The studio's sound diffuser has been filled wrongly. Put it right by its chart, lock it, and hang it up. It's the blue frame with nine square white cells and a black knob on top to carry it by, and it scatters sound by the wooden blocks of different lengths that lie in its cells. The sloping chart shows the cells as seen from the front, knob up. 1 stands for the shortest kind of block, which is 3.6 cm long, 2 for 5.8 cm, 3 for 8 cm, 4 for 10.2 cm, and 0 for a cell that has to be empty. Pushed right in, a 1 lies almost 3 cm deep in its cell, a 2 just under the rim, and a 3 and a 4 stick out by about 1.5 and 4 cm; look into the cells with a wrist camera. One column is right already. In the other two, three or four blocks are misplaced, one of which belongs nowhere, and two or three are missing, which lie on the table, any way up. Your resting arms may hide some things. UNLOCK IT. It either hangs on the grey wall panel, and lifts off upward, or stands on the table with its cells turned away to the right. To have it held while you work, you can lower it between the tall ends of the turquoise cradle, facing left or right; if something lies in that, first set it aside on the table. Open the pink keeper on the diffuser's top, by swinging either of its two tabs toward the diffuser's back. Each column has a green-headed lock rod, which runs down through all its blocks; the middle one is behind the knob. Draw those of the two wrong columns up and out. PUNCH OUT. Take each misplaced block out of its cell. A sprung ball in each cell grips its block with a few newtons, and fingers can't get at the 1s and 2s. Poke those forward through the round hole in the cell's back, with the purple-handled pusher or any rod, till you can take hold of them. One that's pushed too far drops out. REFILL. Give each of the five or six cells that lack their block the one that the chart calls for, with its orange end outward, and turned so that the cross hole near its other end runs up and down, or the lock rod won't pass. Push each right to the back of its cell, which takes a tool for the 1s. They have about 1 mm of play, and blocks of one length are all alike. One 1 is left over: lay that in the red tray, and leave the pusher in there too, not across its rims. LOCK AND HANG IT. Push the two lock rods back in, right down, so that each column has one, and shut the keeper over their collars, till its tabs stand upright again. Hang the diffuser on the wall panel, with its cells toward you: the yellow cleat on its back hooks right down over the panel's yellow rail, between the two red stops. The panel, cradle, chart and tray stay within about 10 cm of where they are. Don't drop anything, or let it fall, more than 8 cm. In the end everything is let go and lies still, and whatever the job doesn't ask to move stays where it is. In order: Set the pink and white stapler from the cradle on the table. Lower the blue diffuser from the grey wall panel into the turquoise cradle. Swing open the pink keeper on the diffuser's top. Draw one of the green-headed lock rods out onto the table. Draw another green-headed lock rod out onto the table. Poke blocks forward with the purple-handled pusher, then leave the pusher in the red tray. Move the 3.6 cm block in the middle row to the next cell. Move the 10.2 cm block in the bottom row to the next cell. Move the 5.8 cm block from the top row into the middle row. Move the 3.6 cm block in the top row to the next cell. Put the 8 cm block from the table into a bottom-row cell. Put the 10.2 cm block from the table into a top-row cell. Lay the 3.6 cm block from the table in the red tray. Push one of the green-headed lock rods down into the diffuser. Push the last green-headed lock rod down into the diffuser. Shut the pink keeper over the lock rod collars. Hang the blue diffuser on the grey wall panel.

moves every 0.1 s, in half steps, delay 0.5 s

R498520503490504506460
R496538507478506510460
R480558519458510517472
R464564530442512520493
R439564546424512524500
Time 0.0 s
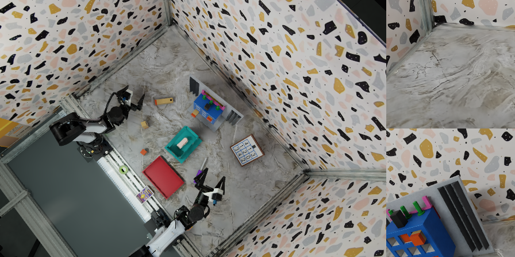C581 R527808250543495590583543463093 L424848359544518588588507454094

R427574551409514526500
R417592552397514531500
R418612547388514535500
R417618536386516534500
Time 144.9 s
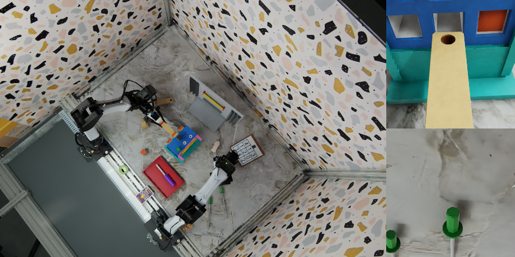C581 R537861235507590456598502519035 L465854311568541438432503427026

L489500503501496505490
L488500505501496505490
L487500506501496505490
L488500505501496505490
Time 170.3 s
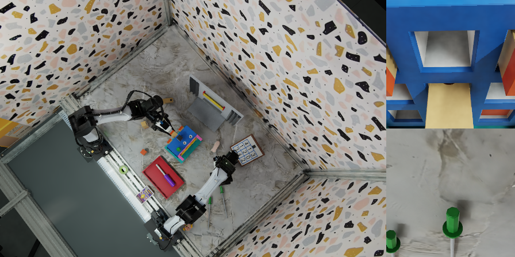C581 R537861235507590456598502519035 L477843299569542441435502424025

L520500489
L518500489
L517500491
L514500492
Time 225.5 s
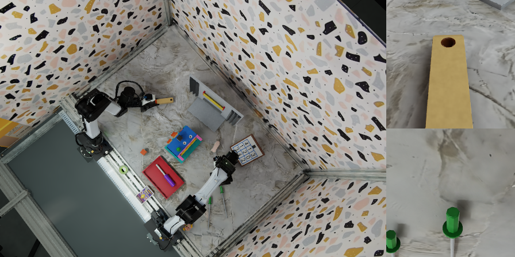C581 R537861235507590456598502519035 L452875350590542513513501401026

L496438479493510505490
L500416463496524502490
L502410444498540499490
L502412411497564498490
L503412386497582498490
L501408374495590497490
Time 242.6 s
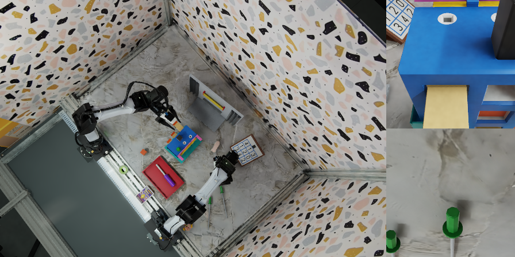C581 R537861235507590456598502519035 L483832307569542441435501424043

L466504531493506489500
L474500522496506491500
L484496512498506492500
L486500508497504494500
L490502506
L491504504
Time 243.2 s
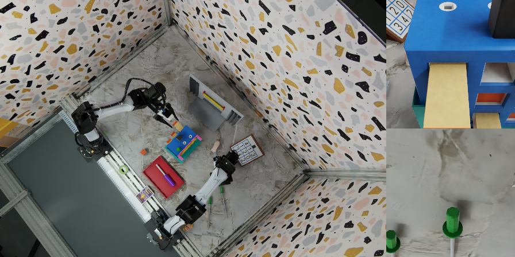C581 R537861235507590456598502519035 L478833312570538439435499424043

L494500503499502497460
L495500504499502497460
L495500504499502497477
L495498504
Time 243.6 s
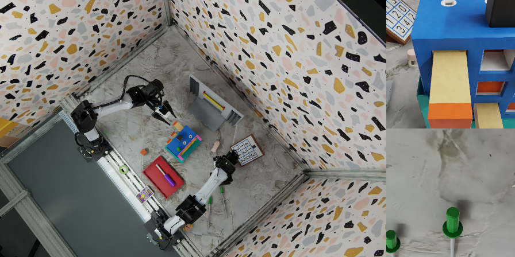C581 R537861235507590456598502519035 L477833313570535438434500425043

L495500504
L496502502
L508502493
L520502486
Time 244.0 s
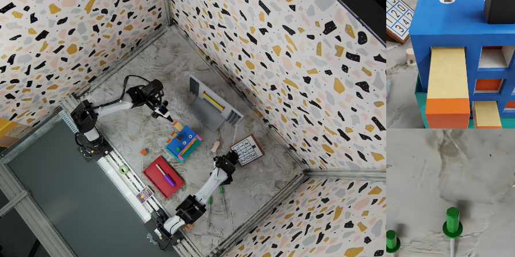C581 R537861235507590456598502519035 L477833313570535438433500425000

L520502486
L523502483
L525504484
L524506486
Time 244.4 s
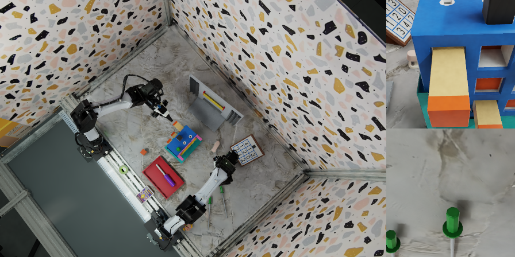C581 R537861235507590456598502519035 L476832314570534437433502426000

L526508487500496504500
L525510489500496504500
L525512484501496505500
L524514486
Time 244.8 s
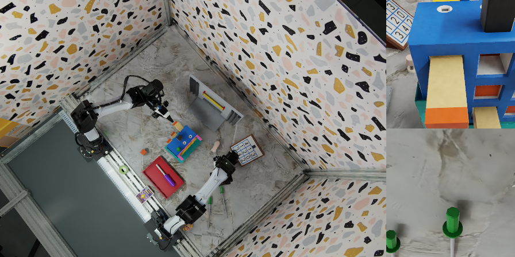C581 R537861235507590456598502519035 L478831312570532436432502427000

L522516485
L519516490
L517516491
L515516495
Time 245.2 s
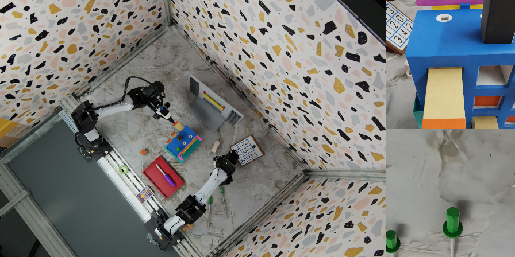C581 R537861235507590456598502519035 L479831310570532436432502426000

L513516494
L513516494
L513516494
L512516495
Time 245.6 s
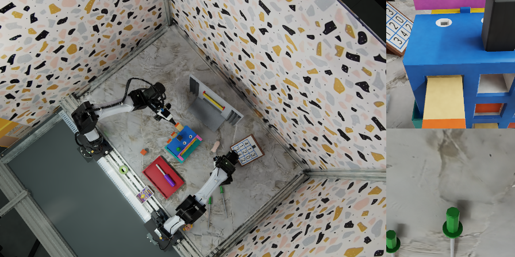C581 R537861235507590456598502519035 L480830309570532437432502426000

L508516498
L506514501
L504514500
L492516507501502503500
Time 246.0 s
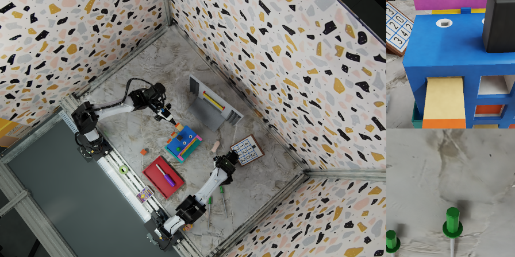C581 R537861235507590456598502519035 L481831308570533437433502426000

L478518515
L457520531
L437516545500504504500
L431510548502506504540
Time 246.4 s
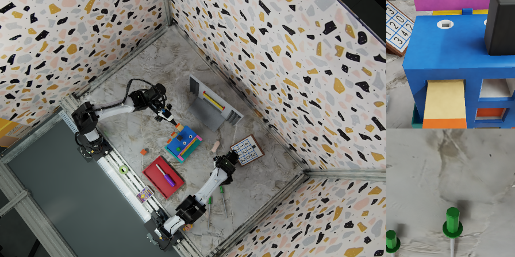C581 R537861235507590456598502519035 L481831308570533437433501426000

L432504539506508501540
L443500511516518500532
L448502494526524499507
L442512472546536504500
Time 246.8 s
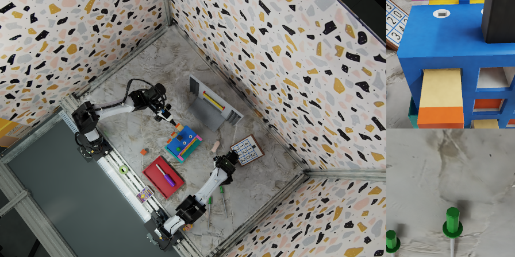C581 R537861235507590456598502519035 L478834311570535438433501426000

L433528460564544509500
L423536445584554511500
L414532432595562511500
L410524432602566510500
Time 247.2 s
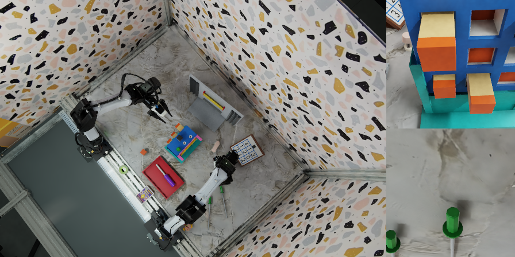C581 R537861235507590456598502519035 L470836315566541437430505429045

L404530438603564513500
L403540444603560517500
L403544449605556518500
L407540454603554517500
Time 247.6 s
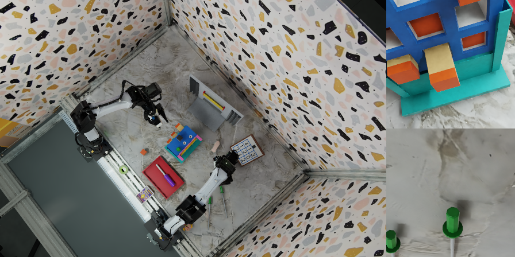C581 R537861235507590456598502519035 L463843306549565442415523453045

L413532459600550514500
L422526471590544512500
L431520479582538510500
L443514491567528508500
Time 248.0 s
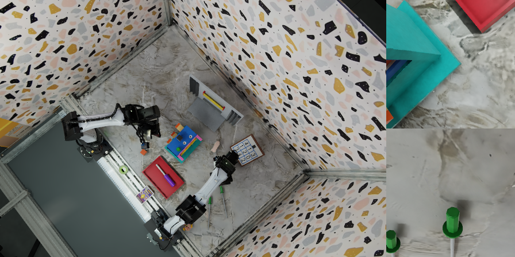C581 R537861235507590456598502519035 L451848290530590468405532501045

L451510497556520507500
L459512507542512508500
L465510512533508510500
L471506518523502508500
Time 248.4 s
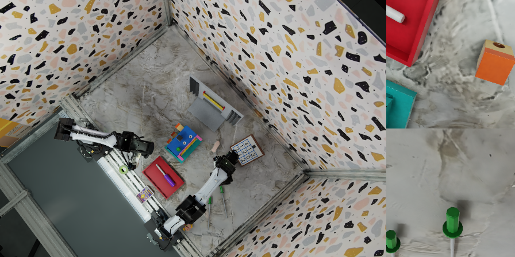C581 R537861235507590456598502519035 L440854275521598502412518544045

L477502519517500507500
L479498520512498507500
L481498521511498509500
L480500523508498509500
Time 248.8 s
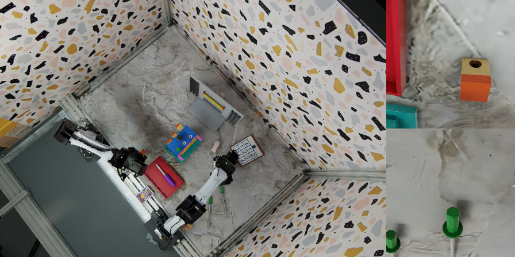C581 R537861235507590456598502519035 L435857269523595519419508559045

L481500521508498509500
L481498521508498509500
L483498518507498508500
L488498514504498505500
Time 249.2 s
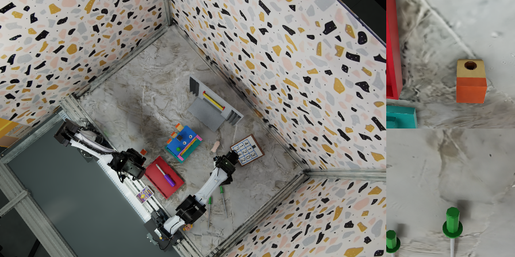C581 R537861235507590456598502519035 L435857269524595522420506559045

L493498508
L500498504
hold
hold
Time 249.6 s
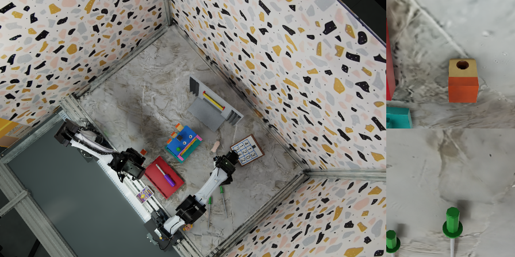C581 R537861235507590456598502519035 L433857271521595525420502559045

hold
hold
hold
hold
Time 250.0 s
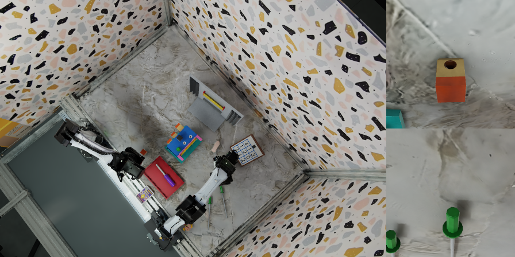C581 R537861235507590456598502519035 L432857272519595526419500559045

L509508501499502497500
L517518503499502495500
L524538511499502495500
L529554514499504495500
L525560512
L521562507498506499500
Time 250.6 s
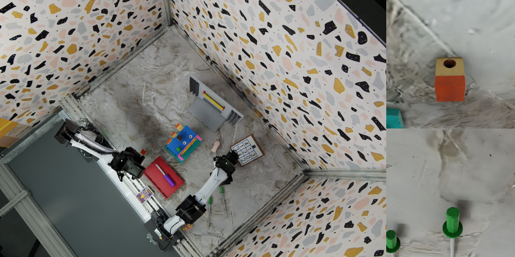C581 R537861235507590456598502519035 L432857272519595526419500559045

L516548500498506499500
L515538497
L510526494500506500500
L507522495
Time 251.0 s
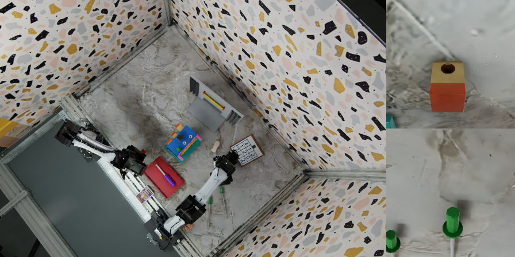C581 R537861235507590456598502519035 L433864276520594526418501557045

L505516496
L504512498
L504510498
L502510497501506503500
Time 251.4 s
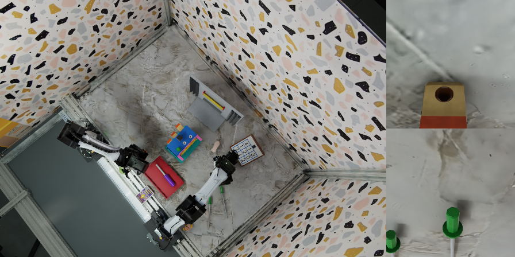C581 R537861235507590456598502519035 L434870277520594526418502557045

L502510497
L501510498
L501508498
L501504498
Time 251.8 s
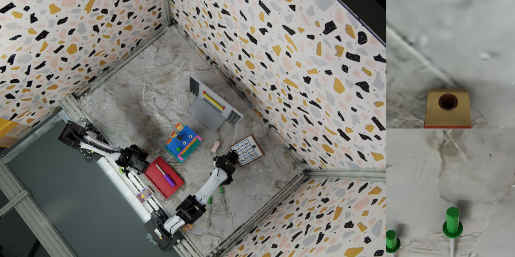C581 R537861235507590456598502519035 L435871276521594526418502557045

hold
hold
hold
L498500499500498500460
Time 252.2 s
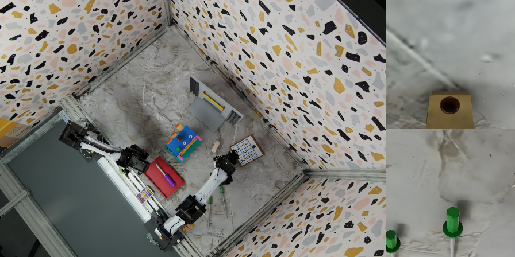C581 R537861235507590456598502519035 L435872276520594526419501559045

L498500499500498500460
L498500499500498500475
L498500499500498500476
L498500499500498500476
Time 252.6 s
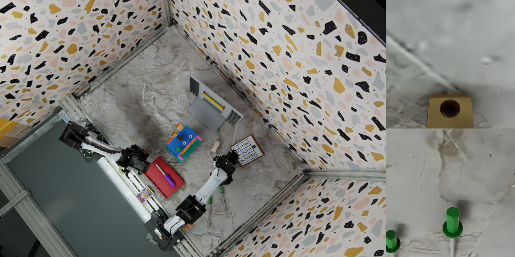C581 R537861235507590456598502519035 L435872276520594526420501559045

hold
hold
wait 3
L494488503501500503490
L490474506501500505490
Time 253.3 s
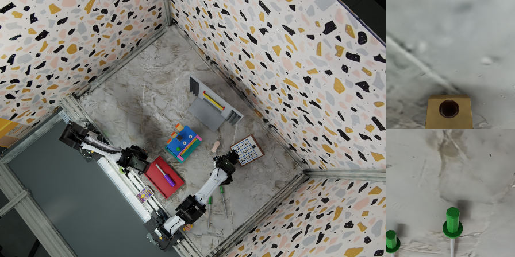C581 R537861235507590456598502519035 L435872276520594526419501559025

L490450501501500505490
L497424494
L511418476499498495490
L517424466497498494490
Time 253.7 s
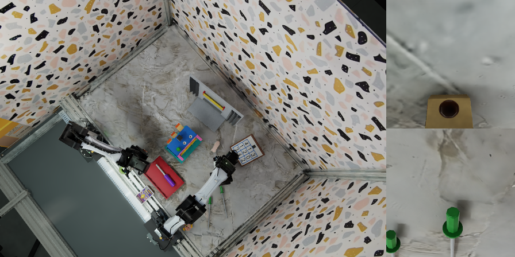C581 R537861235507590456598502519035 L435872276520594526419501559025

L523448439
L530468420
L537486404
L541494397500498500490
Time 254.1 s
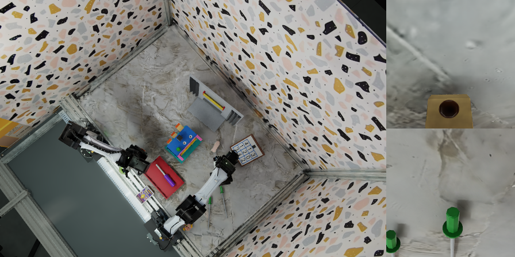C581 R537861235507590456598502519035 L435865276517594528418498558025

L538494409498498496490
L535494419496498495490
L525504445
L520514461498500496490
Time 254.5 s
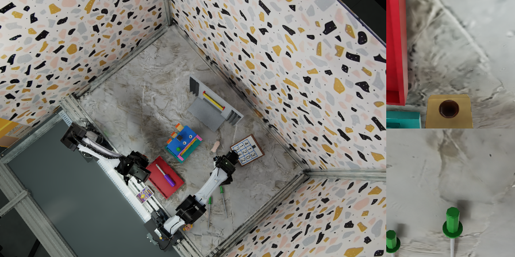C581 R537861235507590456598502519035 L440859263519594527419499559025

L511528481
L510532487
L508532491
L506530494
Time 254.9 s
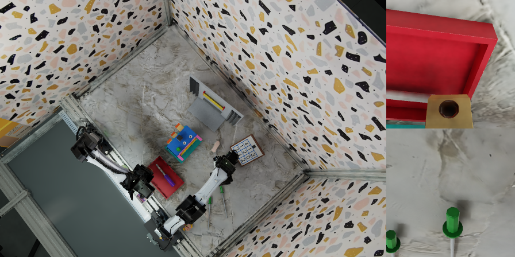C581 R537861235507590456598502519035 L446860249520594526420501560025

L506526494
L506522494
L503518495499500497490
L502516497
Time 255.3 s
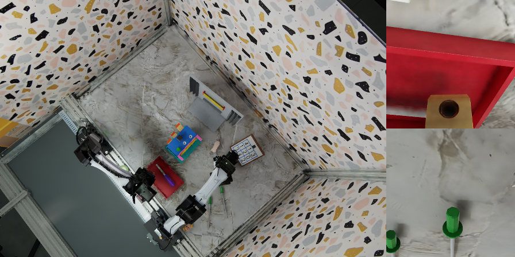C581 R537861235507590456598502519035 L447865248520594526419501559025

L502512497
L502508497
L502506497
L502504497
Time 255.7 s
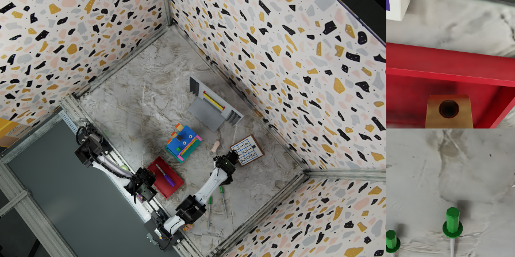C581 R537861235507590456598502519035 L447868248520595526419501559025

L502504497
L501504498
L501504498
hold
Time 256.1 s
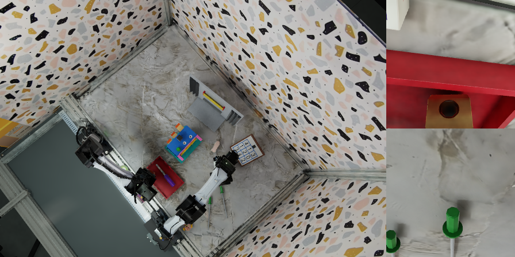C581 R537861235507590456598502519035 L447869248520595526419501559025

hold
hold
hold
hold
L499500502502502501518
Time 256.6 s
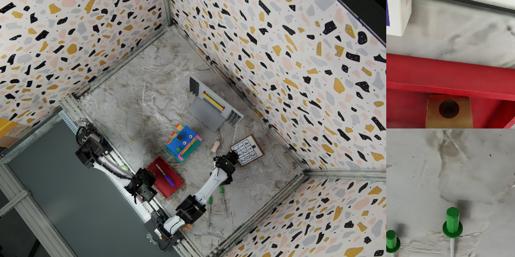C581 R537861235507590456598502519035 L447870247521595525419502559025

L499500502501502503518
L500500500501502503516
hold
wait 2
R507512500501500498500 L495482501501500503500
